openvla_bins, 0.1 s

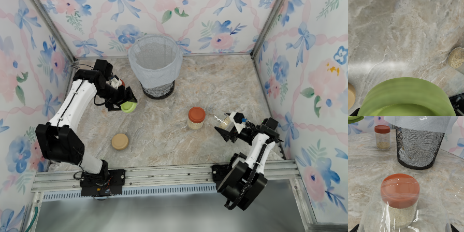R 214 26 860, -76 -44 47, 61 -73 30, 78. L -209 -54 876, 45 33 83, 86 -40 -31, 81. Camera 938, 1 -47 -88

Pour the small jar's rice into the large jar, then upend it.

129 129 129 126 128 130 181 126 128 129 128 126 128 110
